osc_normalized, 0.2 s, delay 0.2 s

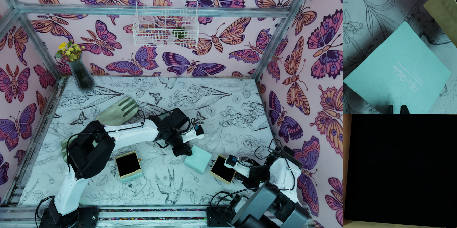R 140 -336 65, 21 39 -90, 89 -45 1, 9. L 243 -152 56, -19 -61 -77, -91 -18 37, 9. Camera -93 -48 851, 56 -3 -83, -1 -100 3

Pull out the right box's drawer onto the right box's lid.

[0.085, 0.115, 0.000, -0.001, 0.004, 0.004, 0.87, 0.041, 0.070, -0.015, 0.168, -0.011, 0.089, 0.73]
